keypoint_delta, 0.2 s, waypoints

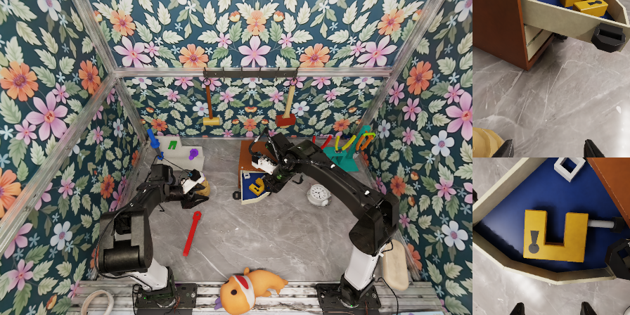R 123 703 448, -25 95 16, 63 4 77, 39. L -135 764 450, 81 50 29, 37 -5 -93, 52. Camera 889, 0 77 64, 100 1 0

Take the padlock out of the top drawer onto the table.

R456498511509505504522500504 L477494502484524501481531489
